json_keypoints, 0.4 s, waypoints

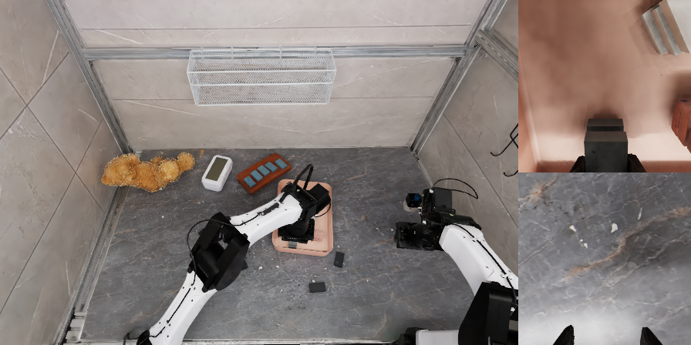R 296 -365 93, 38 -4 -93, -10 -99 0, 44. L 334 -51 35, 13 0 -99, -15 -99 -2, 24. Camera -122 55 885, 65 0 -76, -1 -100 -1
{"right": {"points": [251.2, -360.4, 204.2, 299.6, -333.3, 93.1, 293.0, -396.5, 93.0]}, "left": {"points": [318.1, -50.6, 154.2, 330.8, -72.7, 34.9, 337.3, -29.6, 35.6]}}

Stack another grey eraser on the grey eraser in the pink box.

{"right": {"points": [251.1, -360.2, 204.1, 299.7, -332.9, 93.1, 292.9, -397.0, 93.1]}, "left": {"points": [318.5, -49.7, 160.0, 329.8, -83.2, 40.9, 338.8, -19.7, 41.2]}}
